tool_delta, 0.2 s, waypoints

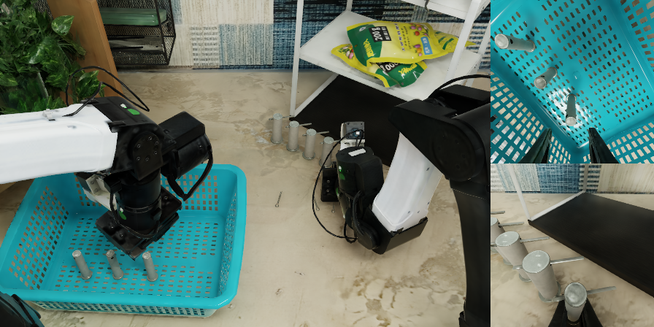R 175 690 657, 0 37 93, 100 1 0, 13. L -164 613 427, -14 98 11, 63 0 78, 40. Camera 713, -1 72 69, 100 2 0

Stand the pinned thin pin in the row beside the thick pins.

R498502500499499499487 L500500500500500500500
